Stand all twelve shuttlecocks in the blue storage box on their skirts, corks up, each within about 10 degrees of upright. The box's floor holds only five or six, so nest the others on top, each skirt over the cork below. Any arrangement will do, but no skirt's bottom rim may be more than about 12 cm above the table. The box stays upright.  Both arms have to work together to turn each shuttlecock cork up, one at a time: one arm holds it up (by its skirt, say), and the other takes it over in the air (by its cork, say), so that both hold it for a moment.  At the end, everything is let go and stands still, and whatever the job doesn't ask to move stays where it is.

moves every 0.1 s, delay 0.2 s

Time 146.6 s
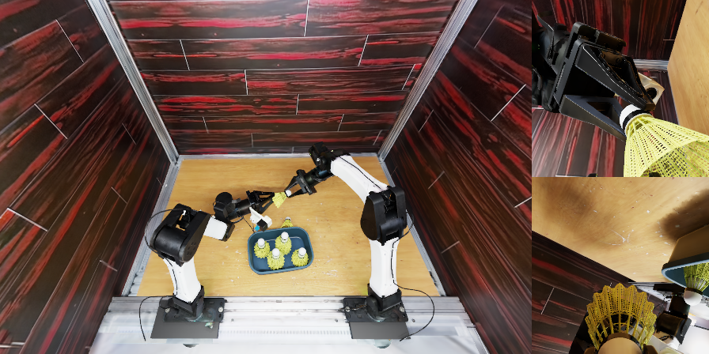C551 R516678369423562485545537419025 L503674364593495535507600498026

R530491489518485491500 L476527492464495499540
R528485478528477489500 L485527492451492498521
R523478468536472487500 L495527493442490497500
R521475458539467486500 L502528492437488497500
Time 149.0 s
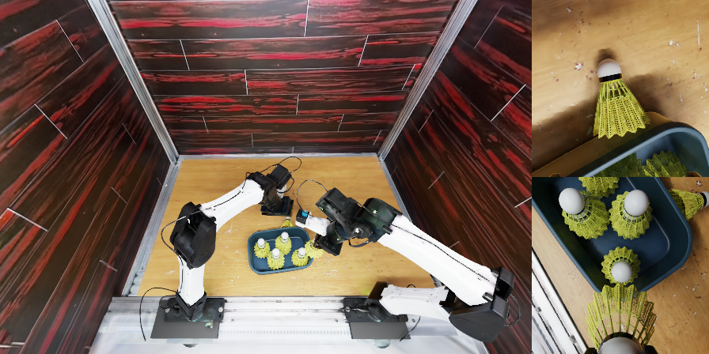C551 R535669316468594515545501589025 L513693354527596507595474483065

R499500502 L497517494493494510500
L490515491494497508500
L490514492495499508500
L492513493496500507500
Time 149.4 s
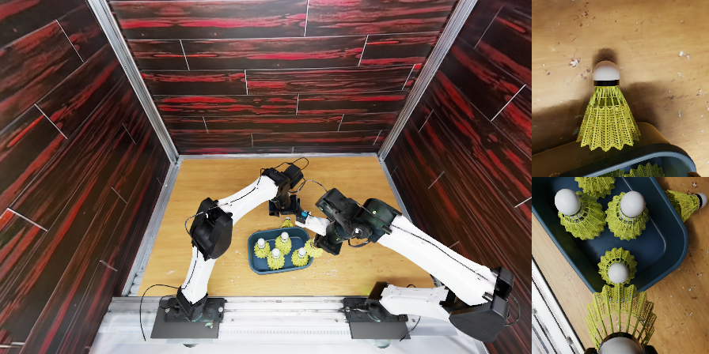C551 R535669316469593516545499589025 L516695354521598504597479493065

L492513494496500506500
L495512496497501505500
L497510497497501503500
L499506498
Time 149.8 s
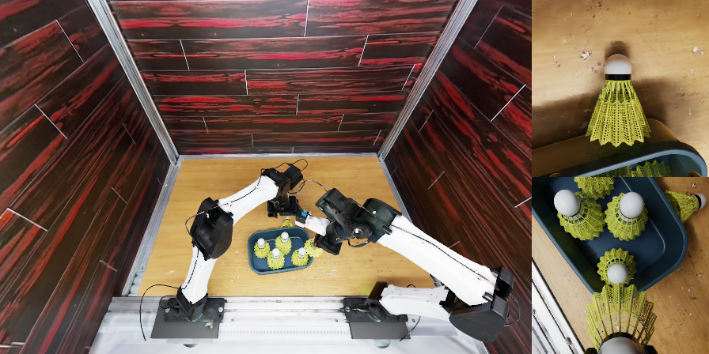C551 R535669316469593517545499589025 L514697353518598502598482494065

hold
hold
L501498500
hold
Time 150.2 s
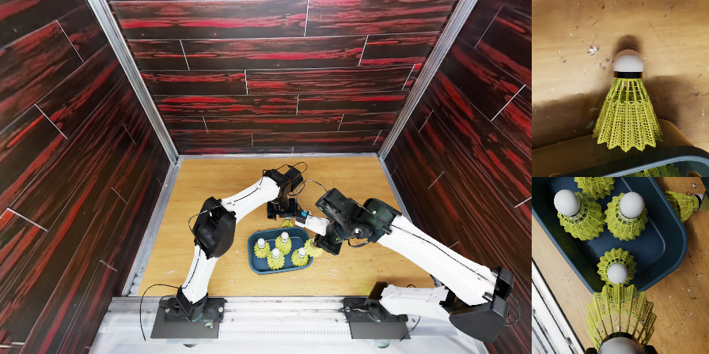C551 R535669316469593517545499589025 L514698353516599500599484495065

hold
R487504508501501502500 L507507506503500498500
R474507517503503503500 L513515512506500497500
R465522520504502504500 L517530513506500497500
R463533521504502505500 L517545512505500498500
R477546514503501504500 L512553507
R488551509502501503500 L508551504500499500500
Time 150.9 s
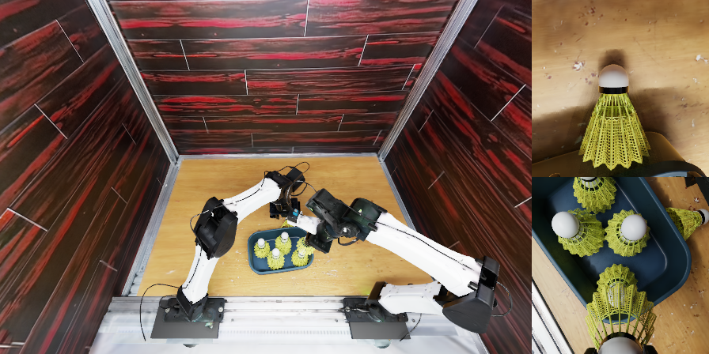C551 R527675320467593517544499590025 L518704355518598504598482493065

R499544502500501501500 L503537501500499501500
R504535498498501499500 L500527500499499501500
R502517500 L498516499499499501495
R501507502 L498511499499499501495
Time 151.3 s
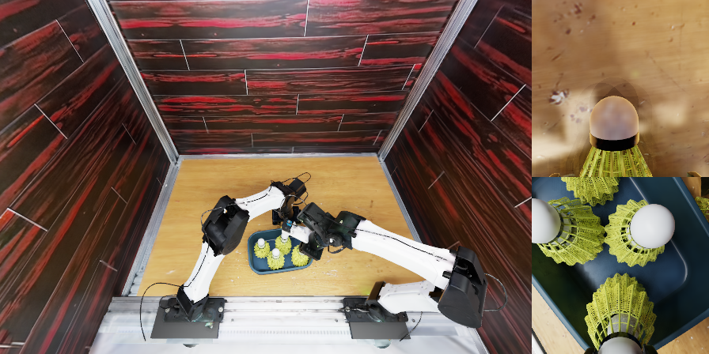C551 R527692319470594515544500590025 L519716355517599502598484492065

R499502503 L498509499499499501492
R500501502 L498509498499499501492
R501502501 L498508498499499501492
R502502501 L498508499500499501492
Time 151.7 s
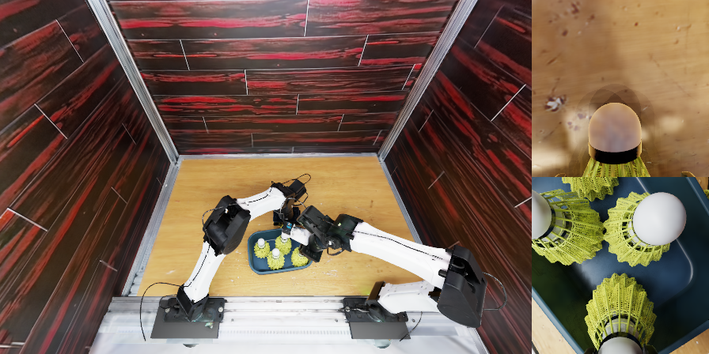C551 R527693319469594515544500590025 L519717355516599502598484492055

R502502501 L498507498499499501492
R501501501 L498506499499499501492
R501501500 L498505499500499501492
L498505499500499501495
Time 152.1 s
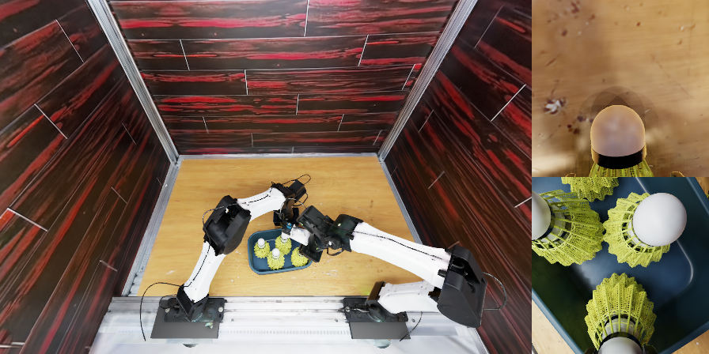C551 R527694319469594515544500590025 L519718355516599502598484492047

L498505499500500501495
R500500500500500500524 L491499497497501503506
R500500500500500500524 L485493495494502505500
R505494495498500498514 L486474505495504503500
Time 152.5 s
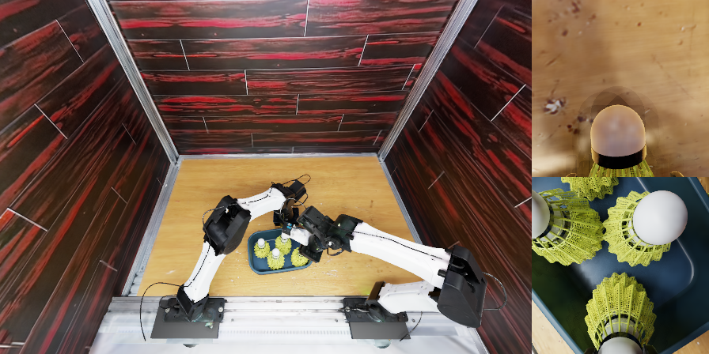C551 R527694319469594515544500590033 L519718355516599502598484492047

R511488490495499495500 L490456513496505500500
R512471488493498495500 L500439528504510487500
R508454488492497497500 L507431535510514476500
R499444499488498504516 L504427527518522467500
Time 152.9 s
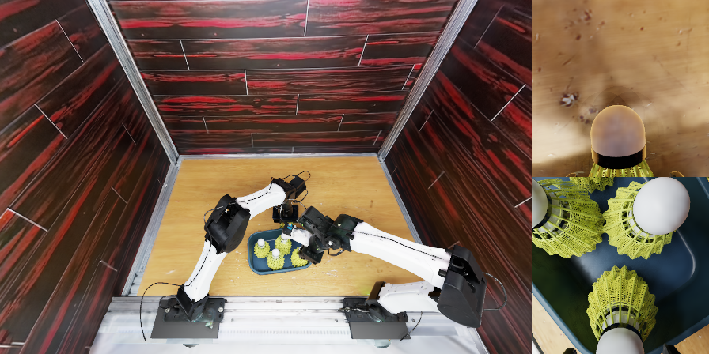C551 R529692318473595512545501590047 L518710359517599501598483490047

R494445506482499507516 L504414522527528458500
R489452526476501513509 L500407514536532455500
R483456537472501518500 L500406514544533455500
R480463548472501525500 L499420512549533459500
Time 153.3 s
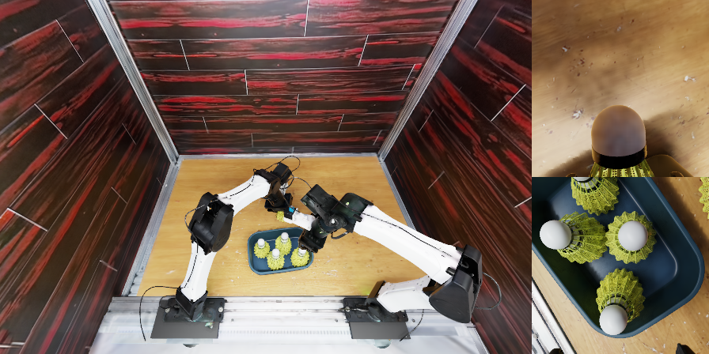C551 R526674326465594505548514586063 L513698364544589506586459470047

R477467552474499530500 L498433510552532462500
R478478554477498533500 L495447507554531467500
R478486557479497536500 L492452505556529470500
R482499554484498530500 L490464503546522478500
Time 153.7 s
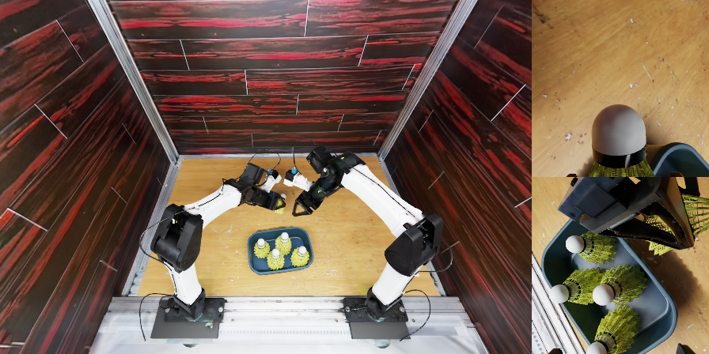C551 R522666351443581489549544575063 L508689364574565518559451436047

R486506553489499524500 L488474502535515484500
R489500528494498516500 L494471503526511489500
R491491507497497511500 L499467503520508491500
R492484491498497507500 L504463505517506492500
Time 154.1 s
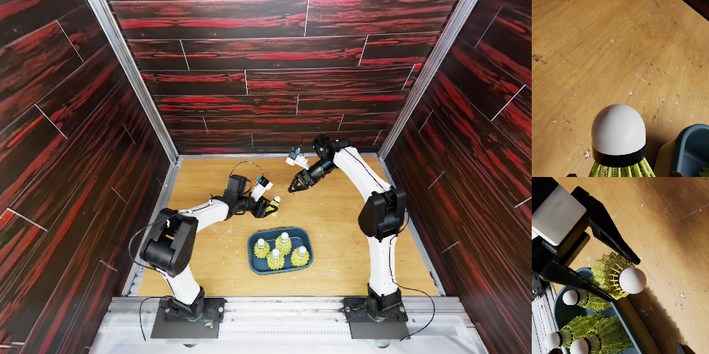C551 R520673373426565483540562567063 L502692363584550522544462419047

R493484491498497506500 L503466503514505493500
R494485491499497505500 L502468502512504494500
R494485492499497505500 L502470501511504494500
R495490493499497504500 L501474502509503495500
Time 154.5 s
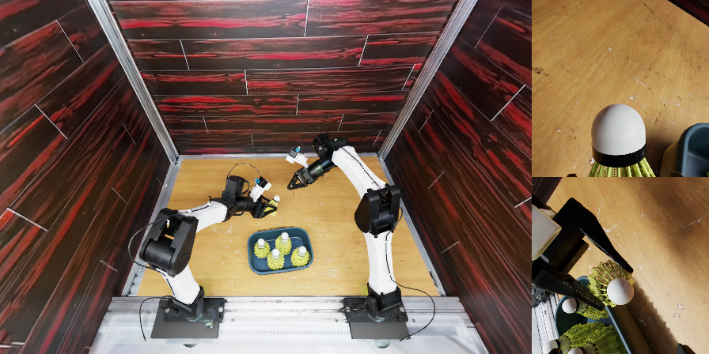C551 R519671373424563482537564567063 L503690363586546523541466415047

R496494494499498502500 L500483502506502497500
R497498496 L500493501
R499500498 L500498501
hold
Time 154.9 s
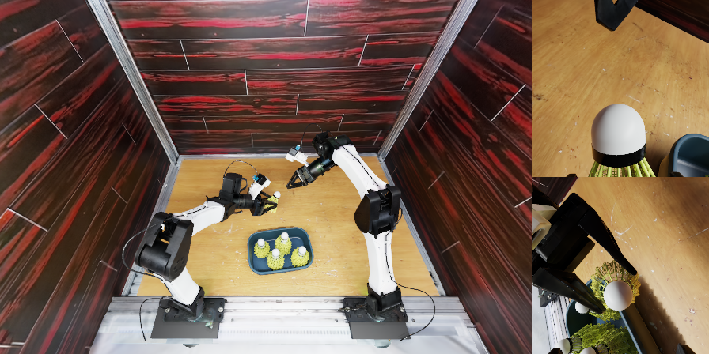C551 R517668371422560480534566567063 L503683364589540524537471412047

hold
R501501502
R501501502
R501501502
R501502501
R501502501
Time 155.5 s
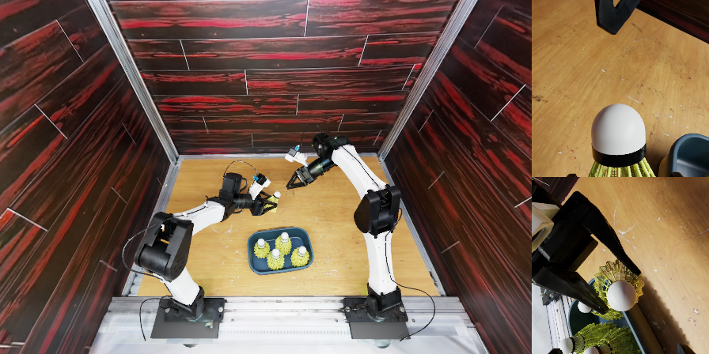C551 R517668371422560479533566567063 L503683364589540524536471411047

R501502501
R501502501
R501502501
R501502501
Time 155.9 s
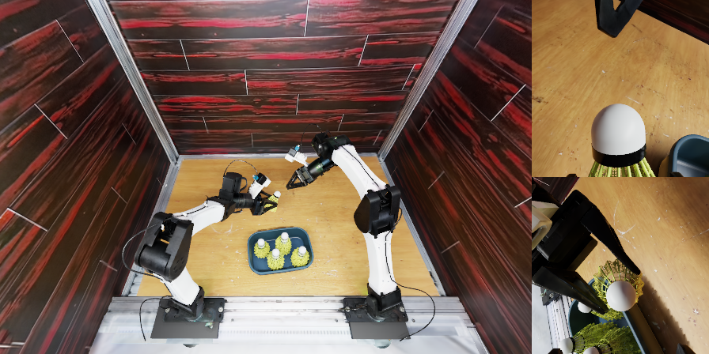C551 R517668371422560479533566567063 L503683364589540523536471411047

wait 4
R490506502499501502500
R479510504499501504500
R467519500498500503500
R458522495498499503500
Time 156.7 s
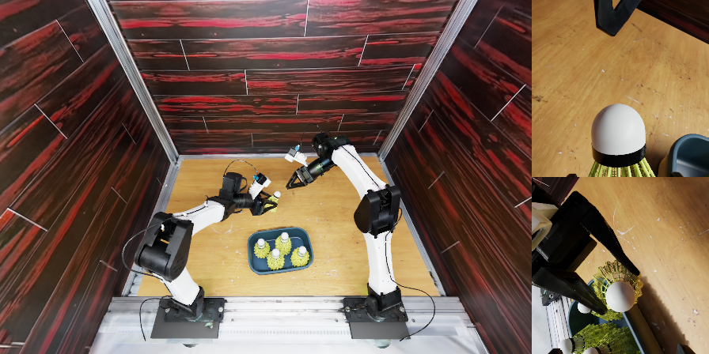C551 R517670371422560480534567566063 L503683364589540523536471411047

R463522490497498502495
R474521488496498501495
R487512494498500501490
R494505499499501501490
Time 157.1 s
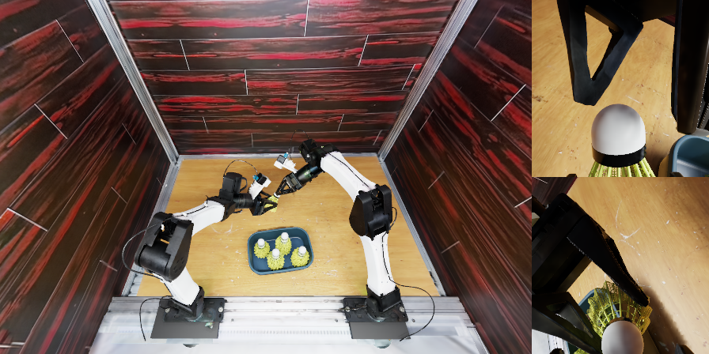C551 R506677367423559476532569566059 L503683364588540524537471412047

R496500500500501502490
R496497500500500502490
R496498499500500502490
R497497498500500501490
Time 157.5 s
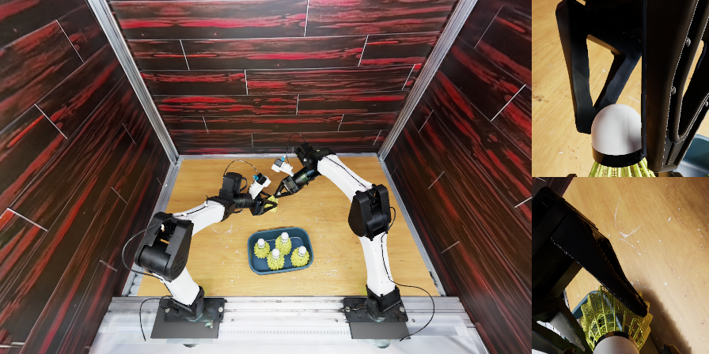C551 R505679367423559476532569565044 L503683364588540524537471412047

R497497498500500501490
R497497498500500501490
R498497498500500501490
R499497499500500501490
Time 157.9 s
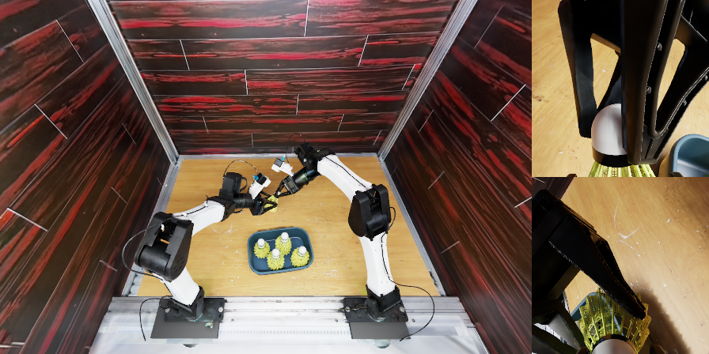C551 R505679368423558476532570564029 L503683364588540524537471412047

R500498500501500500490
R501497500501500500490
R501497500501500500495
R500497500501500500495
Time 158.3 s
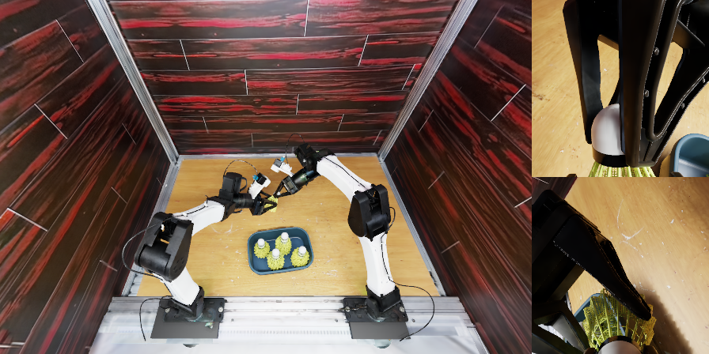C551 R504679367422558475532570564024 L503683364588541524537471412047

R500497500501500500495
R500497500501500500505
R501498500 L500500497500502499539
R500498500 L498501494500503500539
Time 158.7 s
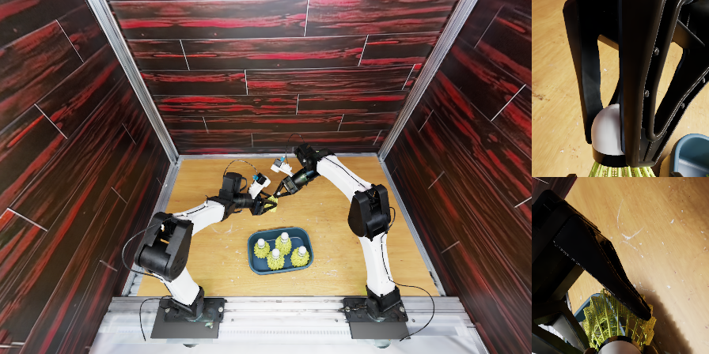C551 R504679367422558475532570564024 L503683364588541524537471412047

R500498500 L492500490498504500522
L486500486497505501500
R504501492501500491500 L472495483497503501500
R508501484503501483500 L462490481497501501500
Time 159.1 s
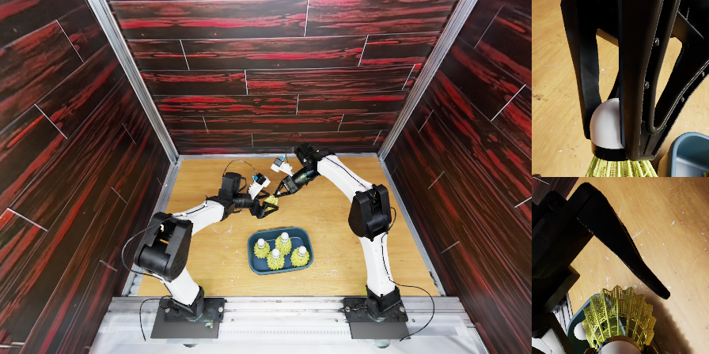C551 R504678367422558476531570564025 L501683363589540522536470411085

R510491471509500474500 L447491486497490503500
R511482461514499468500 L438498490494481506500
R507478458522497467500 L431507492493473507500
R503479461528497468500 L427511496493467508500
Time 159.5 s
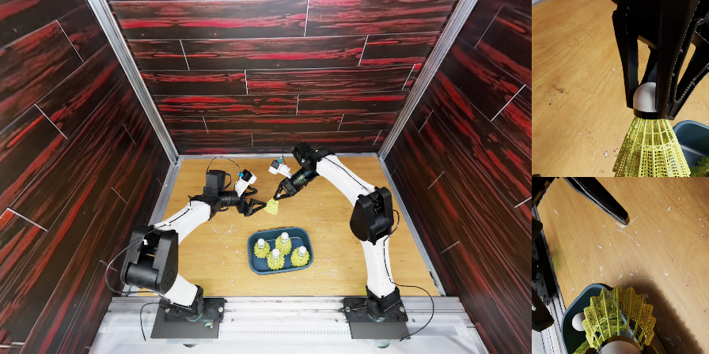C551 R504674360434572480541558571025 L486674363586540532545473415085

R499489462533496471500 L425514496492464507500
R498499463535496474500 L425512496493464506500
R499512456528493479500 L436508497495470504500
R498516454521490484500 L448507497498476503500
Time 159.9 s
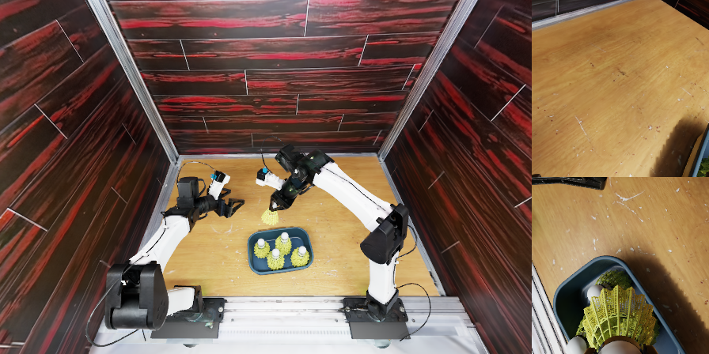C551 R501666340456590498541522588025 L462671363567543560573477435085

R499513477514495490500 L470511496497486502500
R500508499509500494500 L486515496495493501500
R500504513507504497500 L496516497495497501500
R502504516505505498500 L498516497495498500500
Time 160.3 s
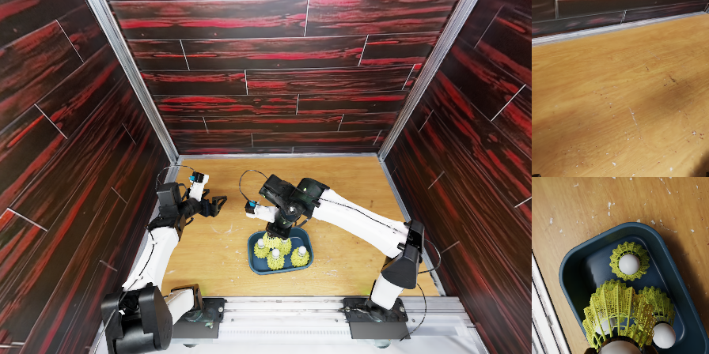C551 R499668324466594506530505595025 L449669363554543573584481449085

R501504513504504499500 L498516497494498500500
R501504512503503499500 L498516496495498500500
R501504509502502499500 L498514497495498500500
R501503506 L499511497496499500500
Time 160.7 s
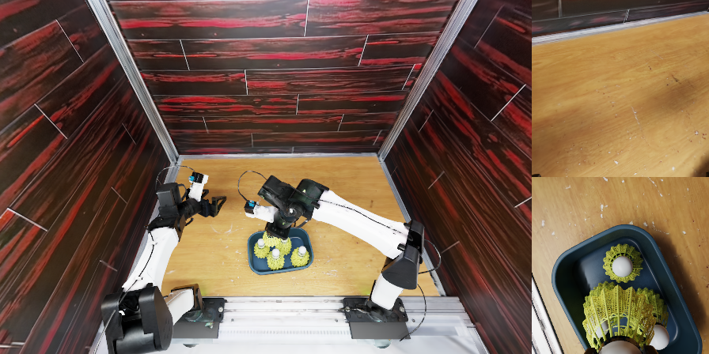C551 R499669326467594510532501595025 L449670363553544573585480450085

R500503503 L499505499
R499503500 L500503500
R499503500 L500503500
R499503500
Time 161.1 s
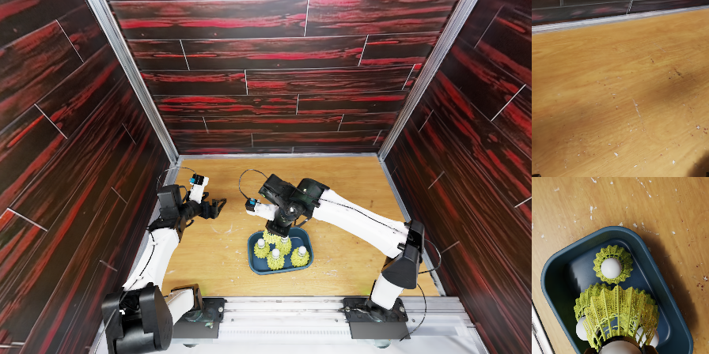C551 R500668328468594512534500594025 L449672362552546572585479452085

R499503500
R499503500
R499502500
R500501500
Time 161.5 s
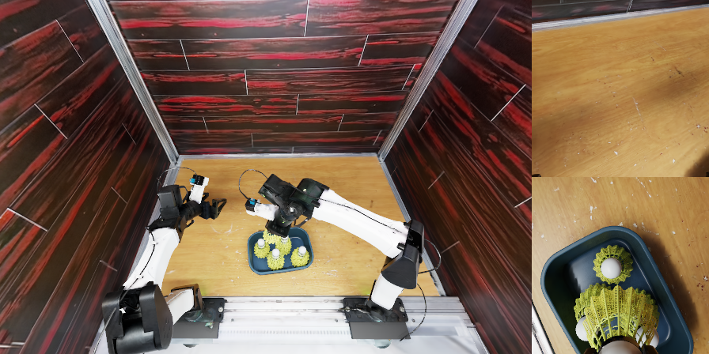C551 R500669328468594512534500594025 L449673362552546572585479452085

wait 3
R489501503501502501500
R477502506503503503500
R464512509503503504500
R455519509504501506500
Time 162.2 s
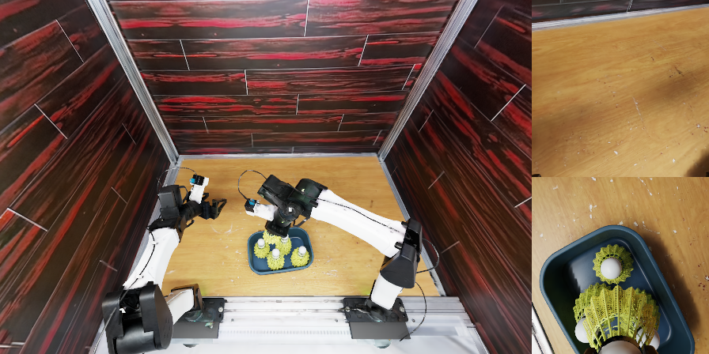C551 R498671329469594511535500594025 L449673362552547572585479452085

R462528505504499506500
R472533504504499507500
R487539502502499505500
R494541500501499502500
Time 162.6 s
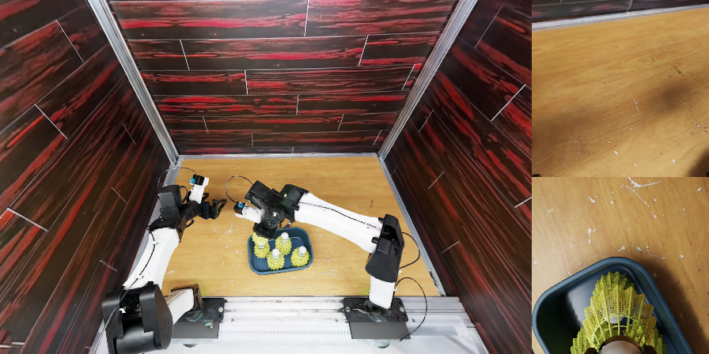C551 R489681331467593513534499594025 L449673362552547572585479452085

R498531498500499501500
R501524497500500499500
R500513497
R500507498
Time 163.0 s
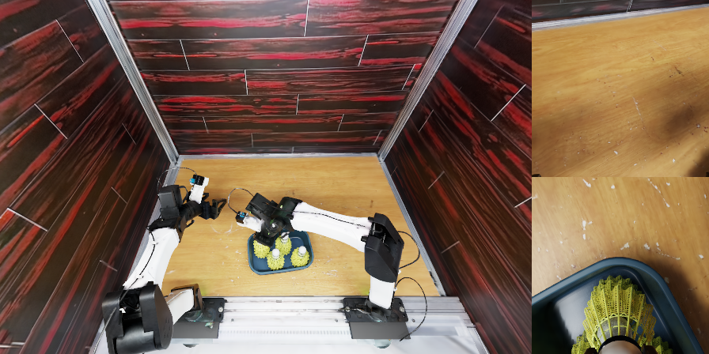C551 R490693330469594512534500594025 L449673362552547572585479452085

R498503498
R498503498
R499503497
R499503497
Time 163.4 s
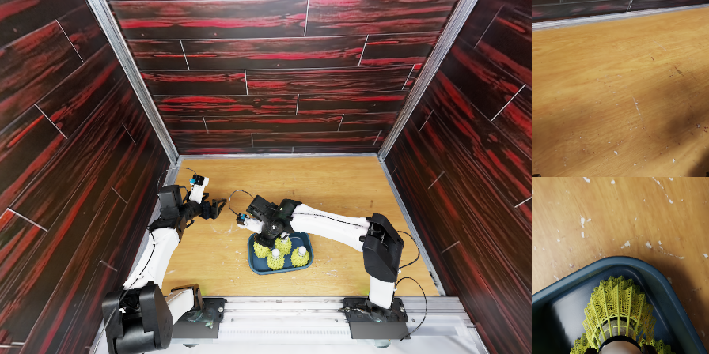C551 R490694330468594512534500594025 L449673362552547572585479452085

R500503497
R499502498
R500501499500500500524
R500500500500500500524
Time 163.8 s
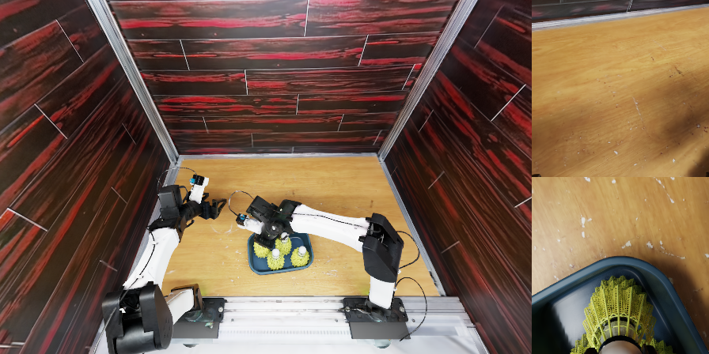C551 R490695329469594512534500594025 L449673362552547572585479452085

R500500500500500500514
hold
hold
hold
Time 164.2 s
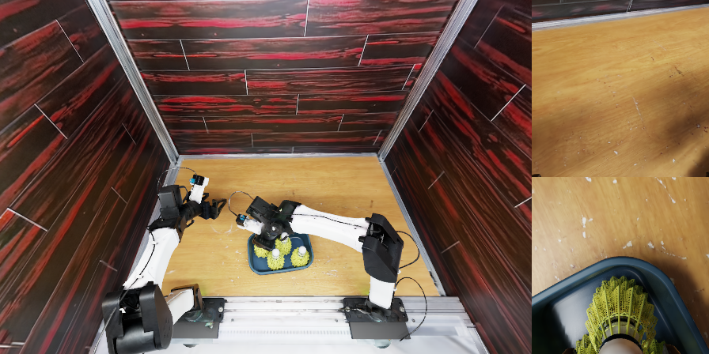C551 R490695329469594512534500594047 L449673362552547572585479452085

R505493498499500498500
R511485496498500497500
R520471493499501498500
R527456492501502501500
R543443488504503505500
R556438484506505509500
R570445478506506508500
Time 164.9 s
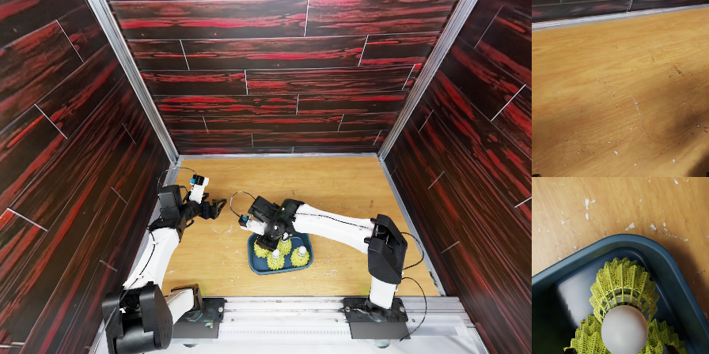C551 R495688326470595512535499594047 L449673362552547572585479452085

R575453477505507507500
R569454477507507509500
R563452477509506511500
R546448479511503516500
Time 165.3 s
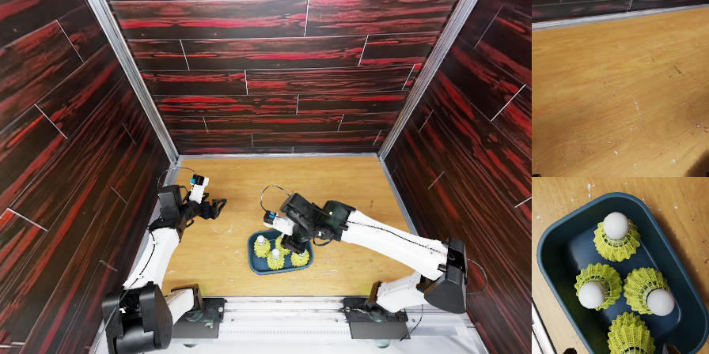C551 R516671319460589521540496592047 L449673362552547572585479452085

R532446482512501519500
R517466490508500512500
R508485496504500505500
R503497500
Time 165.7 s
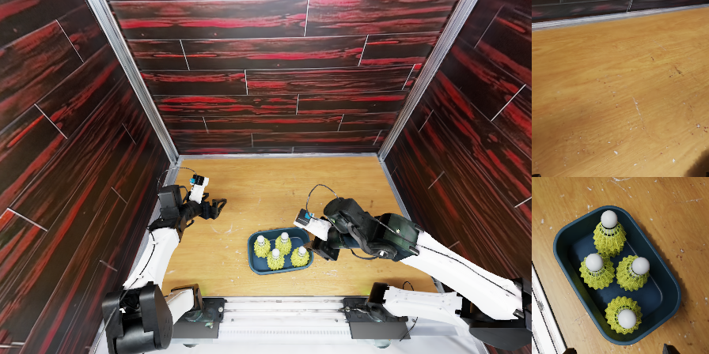C551 R528653312444576533543492590047 L449673362552547572585478452085

R502499501
R503498501
R504496500
R504496500
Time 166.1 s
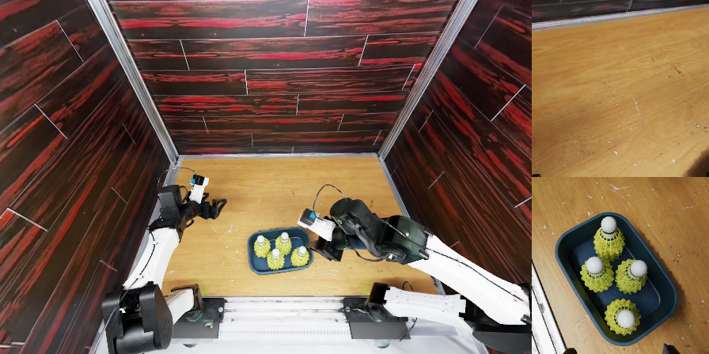C551 R528654313445577533543492590047 L449673362552546572585478452085

R503496500
R502498500
hold
hold
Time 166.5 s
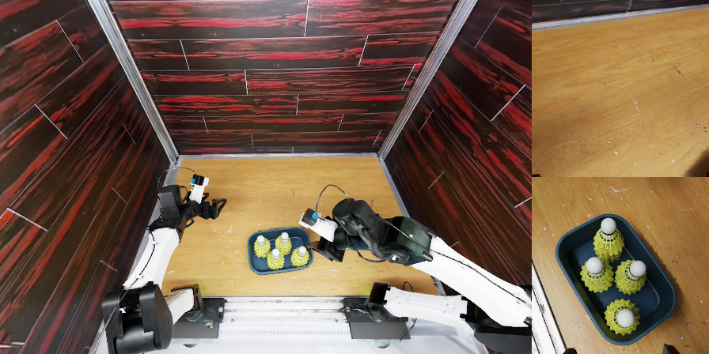C551 R529653312444576533543492590047 L449673362552546572585479452085

hold
hold
hold
hold
